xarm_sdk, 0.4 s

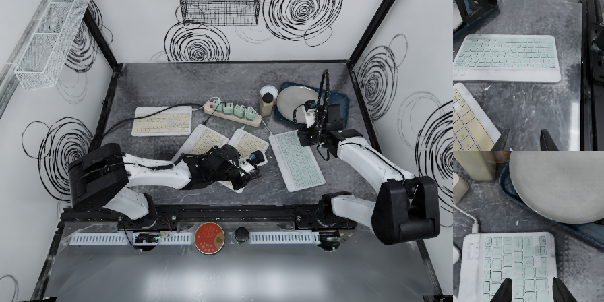R 293 -257 92, 59 12 -80, 20 -98 0, 39. L 132 -66 107, 20 -81 -55, -97 -24 -1, 26. Camera -168 28 854, 45 0 -89, -1 -100 -1
right.set_servo_cartesian([292.7, -256.8, 91.9, -180.0, -36.8, 11.3])
right.set_gripper_position(356)
left.set_servo_cartesian([132.0, -66.1, 106.8, -179.3, -57.0, -76.8])
left.set_gripper_position(240)

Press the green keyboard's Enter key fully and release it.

right.set_servo_cartesian([297.2, -254.7, 108.7, -180.2, -39.0, 12.5])
right.set_gripper_position(367)
left.set_servo_cartesian([132.1, -66.1, 106.8, -179.3, -56.9, -76.8])
left.set_gripper_position(247)
